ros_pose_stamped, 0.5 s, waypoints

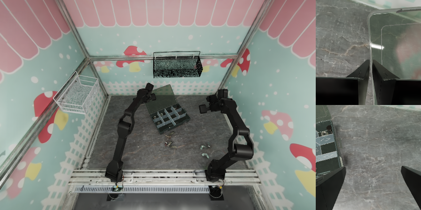R 417 -337 192, 56 11 -82, 19 -98 0, 79. L 557 160 123, 52 21 -83, 34 -94 -2, 2. Camera -128 38 895, 64 0 -77, -1 -100 0
right_pose: {position: {x: 0.4170, y: -0.3368, z: 0.1921}, orientation: {x: -0.950, y: -0.093, z: -0.298, w: 0.027}}
right_gripper: {position: 0.0792}
left_pose: {position: {x: 0.5566, y: 0.1600, z: 0.1231}, orientation: {x: -0.942, y: -0.165, z: -0.287, w: 0.059}}
left_gripper: {position: 0.0020}

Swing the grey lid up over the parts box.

right_pose: {position: {x: 0.4168, y: -0.3367, z: 0.1915}, orientation: {x: -0.950, y: -0.092, z: -0.298, w: 0.026}}
right_gripper: {position: 0.0803}
left_pose: {position: {x: 0.5043, y: 0.1294, z: 0.1813}, orientation: {x: -0.947, y: -0.170, z: -0.269, w: 0.047}}
left_gripper: {position: 0.0000}
